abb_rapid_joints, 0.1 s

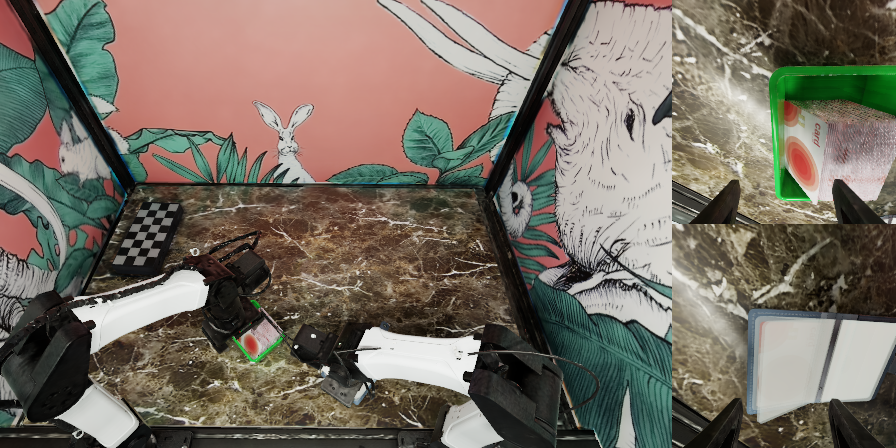R joints 64 83 46 -50 12 6, 131 -111 53, 19 -6 -98, 82 -53 19, 61. L joints -38 93 62 -59 0 -83, 210 131 79, -1 0 -100, 68 -73 0, 65. Camera -128 -75 881, 63 -1 -77, 0 -100 1
T_ROB_R: MoveAbsJ [64.1,83.1,46.1,-50.3,11.6,5.8], vmax, fine, tool0;
T_ROB_R: g_MoveTo 61.0;
T_ROB_L: MoveAbsJ [-38.2,92.7,61.6,-59.2,-0.1,-82.9], vmax, fine, tool0;
T_ROB_L: g_MoveTo 65.1;

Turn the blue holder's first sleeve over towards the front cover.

T_ROB_R: MoveAbsJ [68.2,86.2,46.7,-49.4,19.3,14.7], vmax, fine, tool0;
T_ROB_R: g_MoveTo 61.7;
T_ROB_L: MoveAbsJ [-38.1,93.8,60.7,-57.1,0.1,-82.8], vmax, fine, tool0;
T_ROB_L: g_MoveTo 65.7;
